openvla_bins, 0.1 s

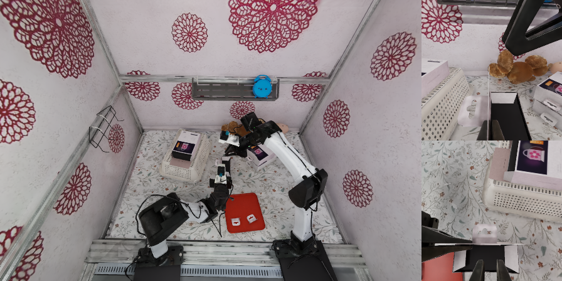R 81 58 828, -66 45 60, 6 -76 65, 11. L 53 140 857, 9 -74 67, 100 5 -7, 3. Camera 937, 0 -65 -76

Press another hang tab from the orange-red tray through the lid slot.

128 128 129 128 128 128 33 127 132 132 125 125 130 45
